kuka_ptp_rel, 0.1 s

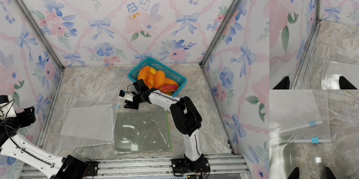R joints 33 120 83 -22 -33 -38, 363 46 61, 7 70 -72, 99 -15 -5, 36. L joints 65 61 75 -59 41 33, 209 494 318, 82 21 -53, 25 -97 1, 75. Camera -85 -2 918, 55 -1 -84, -3 -100 -1

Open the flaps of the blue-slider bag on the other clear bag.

R: PTP_REL {A1 0.03, A2 0.12, A3 0.04, A4 0.13, A5 -0.01, A6 0.07}
R: GRIP(36.2)
